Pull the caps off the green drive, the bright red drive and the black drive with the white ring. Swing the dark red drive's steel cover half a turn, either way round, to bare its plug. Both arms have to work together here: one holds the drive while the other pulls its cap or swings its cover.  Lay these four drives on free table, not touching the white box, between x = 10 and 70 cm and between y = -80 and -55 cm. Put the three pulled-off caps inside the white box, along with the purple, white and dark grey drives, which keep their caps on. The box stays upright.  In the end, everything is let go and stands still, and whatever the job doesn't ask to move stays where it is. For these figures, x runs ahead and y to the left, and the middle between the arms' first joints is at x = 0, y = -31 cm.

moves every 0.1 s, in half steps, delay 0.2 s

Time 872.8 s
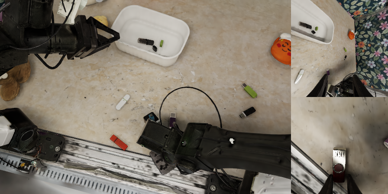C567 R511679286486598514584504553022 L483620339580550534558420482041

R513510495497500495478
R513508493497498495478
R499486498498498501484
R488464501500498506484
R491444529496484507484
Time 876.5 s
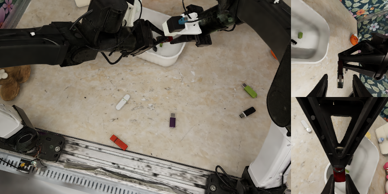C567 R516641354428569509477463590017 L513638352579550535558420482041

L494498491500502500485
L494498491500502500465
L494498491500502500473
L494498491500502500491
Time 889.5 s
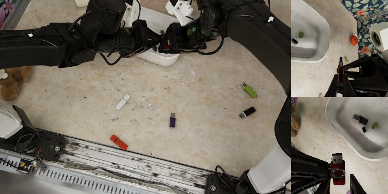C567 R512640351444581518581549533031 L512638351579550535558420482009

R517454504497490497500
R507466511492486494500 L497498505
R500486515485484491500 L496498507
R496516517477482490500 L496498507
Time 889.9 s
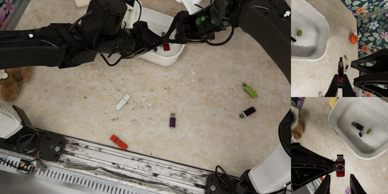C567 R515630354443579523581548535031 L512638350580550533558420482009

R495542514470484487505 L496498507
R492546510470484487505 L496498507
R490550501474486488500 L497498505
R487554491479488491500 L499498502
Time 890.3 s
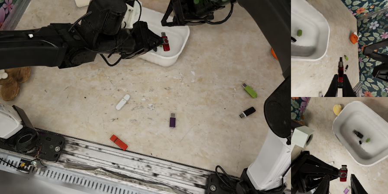C567 R513625361444581519580546539034 L512638350580550533558420482009

R494552483482490492500
R495546483483492492500
R496544485484492494500
R498542486486494493500
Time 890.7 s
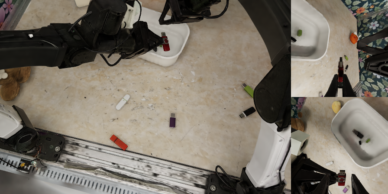C567 R512627363445582515579546539036 L512638350580550533558420482009

R497540488486494493500
R497540488486494493500
R497536488488494495500
R500522492493496496500
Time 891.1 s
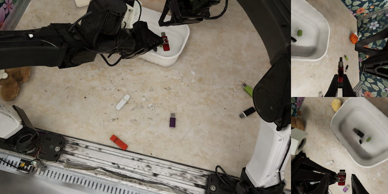C567 R512628363445583513579547539036 L512638350580550534558420482009

R503506495
R503500497
hold
hold
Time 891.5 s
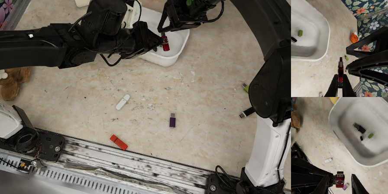C567 R511633361447584507579547539036 L512638350579550534558421482009

hold
R496508499
R489518499
R485526500
R484526500
R489514505501502502483
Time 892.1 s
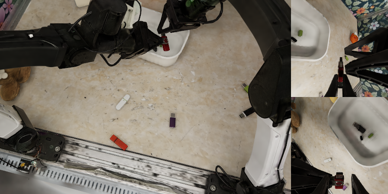C567 R511634361447585507580546539036 L512638350579550534558421482009

R493506506501504502483
R497504505499504502490
R497504505
R497504503
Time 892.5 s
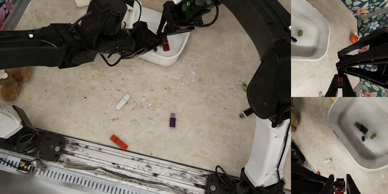C567 R509636361447585506579546540019 L512638350579550534558421482009

R497504503
R497500505501504502482
R499498504501502502482
R499498502501502502491
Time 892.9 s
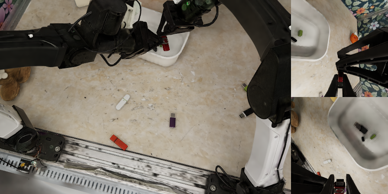C567 R509636361447585507579546539014 L512638350580550534558420482009

R499498502501500502491
R501500504493512504491
R503502503483524506491
R507504504470542512491
R512508505461556516491
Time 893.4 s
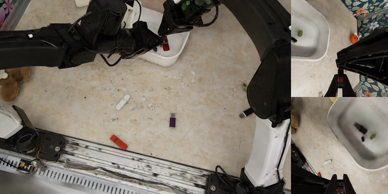C567 R509636361447585507580547537010 L512638350580550534558420482009

R511512503453564518491
R511512501450568521491
R511508501449570519491
R512508499447572520491 L502496501
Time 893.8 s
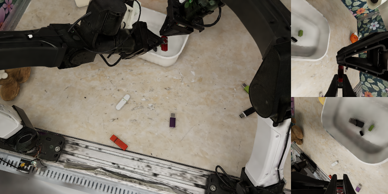C567 R511638362444583506583555512010 L512638350579550534558421482009

R514504498449572519491 L504492501
R515502496451574517491 L506490500
R515498496453574516491 L507488502505504497492
R515496496453574516491 L507488502505502495492
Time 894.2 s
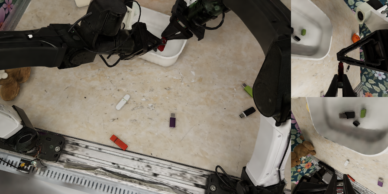C567 R514642363438578504572559464010 L511640350578552534560421484009

R515496496453574516491 L507488502505502495492
R513496495453574516491 L507488502503502495492
R511496493453572516491 L507488502
R511498493453572516491 L507490502
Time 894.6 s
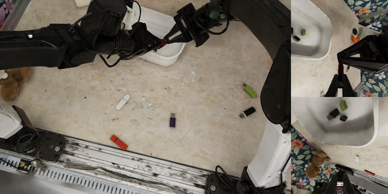C567 R517644361435575507552551432010 L511640350578552534560421483009

R509496496460562514491 L507490502
R508496498468552512491 L506492500
R506496500471544509491 L505492503
R506496500475538508491 L503492505
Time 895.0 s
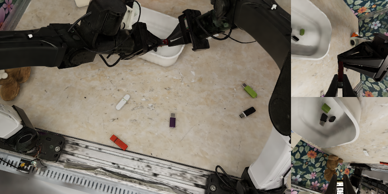C567 R519646358432573513522536409010 L511639350579552533559421483009

R507494502479532506491 L503492505
R507494504483526505491 L503492503
R507494504486522504491 L503494503
R509494502488518503491 L504494501
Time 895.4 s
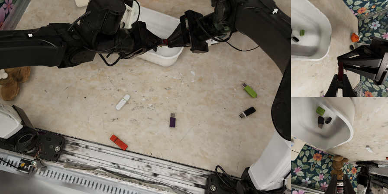C567 R519646358432572514511530405010 L511639351579551534559421483009

R509494502490516503491 L504496499
R508494500490516503491 L504496499
R506496498492514502491 L503496497
R504496499492510502491 L501498498
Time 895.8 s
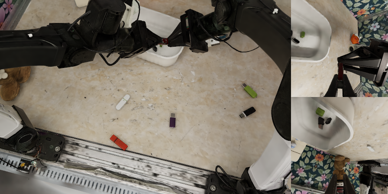C567 R519646358432572515509528404010 L511639351579551535559421482009

R502498501496506501491
hold
L501502496
L501502496
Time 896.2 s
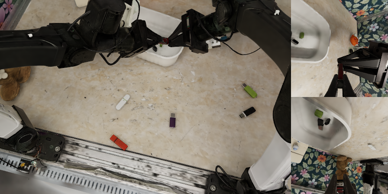C567 R520646358432572516504525403010 L511638352579550535558420482009

L501502496
L501502496499502502532
L501502496499502502532
L498506494499502502523
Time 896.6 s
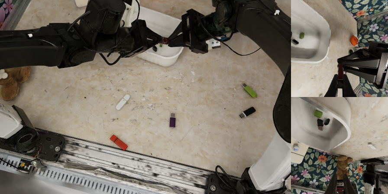C567 R520646358432572516502524403010 L512638352579549536558420482012

R498500499506494498491 L485528498494498510500
R498500499505494497491 L485528498494498510500
R498500501505494497491 L485528498494498510500
R500500500505494497491 L471518491494498510500
L455508485496498509500
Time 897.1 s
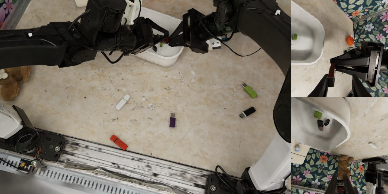C567 R520645358432571516500523403010 L514635351581546535555419480039

R512504489503500495491 L427488471496498507500
R521508478500502494491 L406474462498498507500
R551522448500506484491 L411480467498498509500
R574528425502510477491 L429498473495498512500
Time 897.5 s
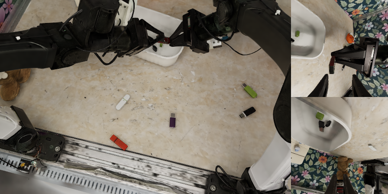C567 R521646358433573517502525403010 L509631348582546534554418480039

R600534408504512468491 L456530482492500517500
R609538404505510462491 L471548491490500519500
R613544403500508459491 L478548495492498517500
R616554396493506458491 L483540498493498512500
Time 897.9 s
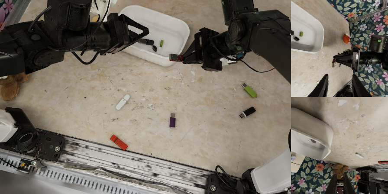C567 R531651347441579518501523403010 L501623345583543535552417478039

R616558389488504460491 L484536500495498512500
R616560383484502461491 L484532500496498509500
R614560382478498462491 L486528502496498509500
R613560378474494465491 L492518500498498507500
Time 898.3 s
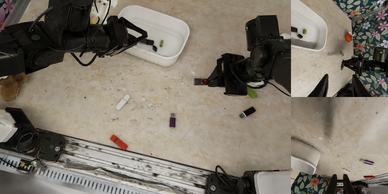C567 R551658330461590521500523403010 L499626344582547534555419480039

R609562377471492468491 L496506501
R606564375470490471491
R589560388471486476491
R574558402475486482491
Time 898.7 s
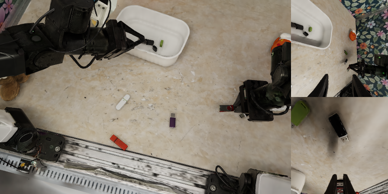C567 R570666313477596513501513401010 L498630344580550533558421482039

R545552433481486489491
R522550457486488493491
R507540480491490496491
R501532489496494499491
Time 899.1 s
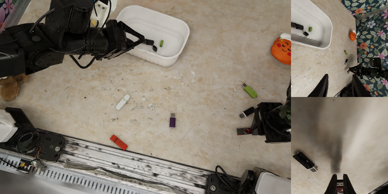C567 R581674301485599503503504400010 L498630344580550533558421482039

R499520490
R499514488
R496510486494500502491
R494510485492502502491
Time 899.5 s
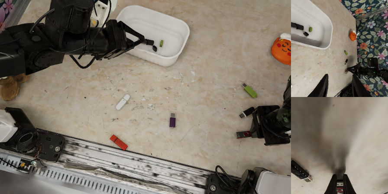C567 R582678301487599502508503400010 L498630344580551534558421482039

R494510483492502502491
R493508481490502503491
R495506483492502502491
R497504488494502502491
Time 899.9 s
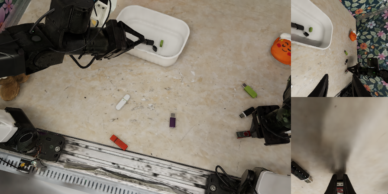C567 R582679301487599502509503400010 L498630344579551534558421482039

R497502490
R496502493
R497500497
hold
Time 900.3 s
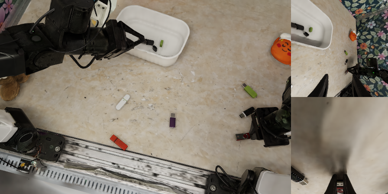C567 R582680299487599500509501400010 L498630344579551534558421482039

hold
hold
hold
hold
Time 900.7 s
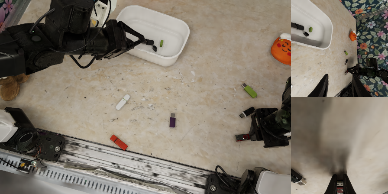C567 R582680299486599499508500400010 L498630344579551534558421482039

R501496502500500500515
R501494502500500500515
R501480502500500500524 L492486502
R503468503502500499512 L484474502499496498500
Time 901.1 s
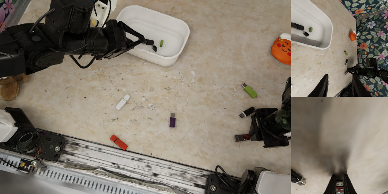C567 R582680299486599499508500400011 L498630344579551534558421482039

R477454506505480497506 L460444506501492498500
R451444509511462493500 L440412509501488498500
R400446505514426492500 L433398511501486498500
R367450497516404492500 L433406505500490500500
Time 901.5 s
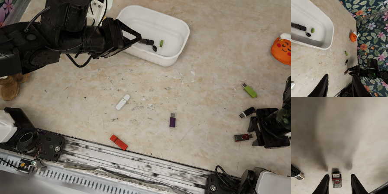C567 R579677298486599497512499401035 L494626345578550536559421483039

R346458494517390494500 L447448495495494505500
R341464492517388494500 L460480490490498509500
R340468498521388494500 L480502487490502509500
R337468509526388497500 L489504488491504506500
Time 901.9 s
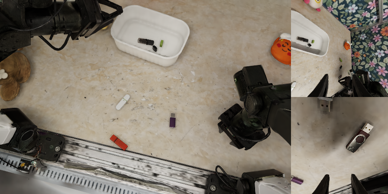C567 R558670298491600498558504419035 L486610349577545545556419485039

R332470514529388501500 L495500489497504503500
R326470520530386505500 L496496493
R317472520532380510500 L498492494
R314474517532374512500 L498492494
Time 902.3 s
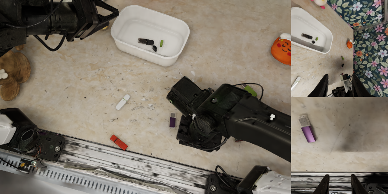C567 R527667294496600499598504478035 L484611348575550544559420488039

R316482515531374515500 L499492496
R317488512529374515500 L499492498
R348504512525394516500 L498494499
R379518511522414515500 L499496498
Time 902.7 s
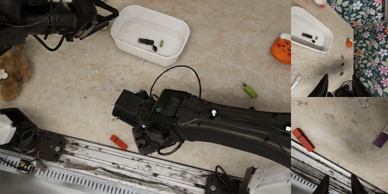C567 R499665292491599506592506540035 L483611347575550543559420488039

R424524509516444514500
R447526512512466513500
R460510512510482514500
R469504508507488511500
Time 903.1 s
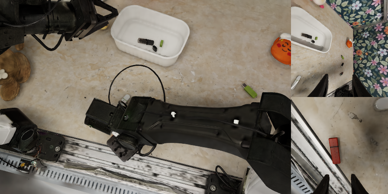C567 R484670291487599507570504571035 L483610347576549543559420487039

R477500506504490509500
R480500503504492507500
R482500503504492507500
R484500502503494505500
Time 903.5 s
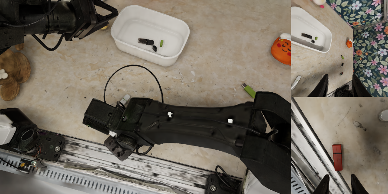C567 R482671292484598509567505574035 L483610347576549543559420487039

R486500502503494505500
R490500501
R494500500
hold
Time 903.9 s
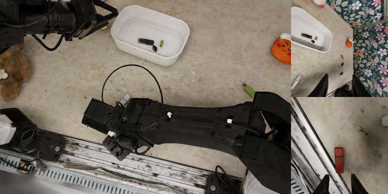C567 R480671292482598510566505575035 L483610347576549543559420487039

hold
hold
hold
R500508500
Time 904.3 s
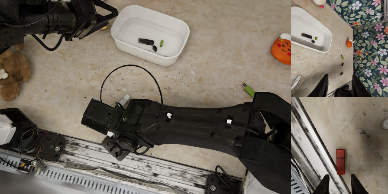C567 R479671292480597510564505576035 L483610347576549543559420487039

R500514500
R498522501498500499500
R496528501
R494528502
R496528501501498502500
R496526501
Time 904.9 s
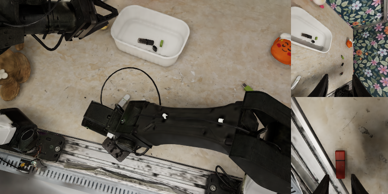C567 R479675292482598509564505576035 L483610347576549543559420487039

R498522501501498502500
R502520499498500499500
R507518496497500495500
R509518496497500495500
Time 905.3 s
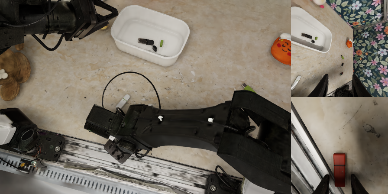C567 R480679292482598509564505577035 L483610347576549543559420487039

R513520495496500493500
R513520495496500493485
R513520495496500493485
R514520496496500493492
R519520501497502490500
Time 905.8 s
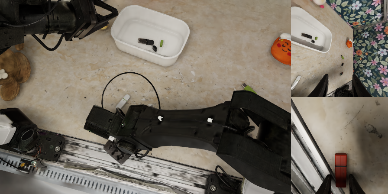C567 R479679291481598509563505577024 L483610347576549543559420487039

R518520499497502490500
R518520499497502490500
R518518499497502490480
R518516499497502490480
R514494505501502496485
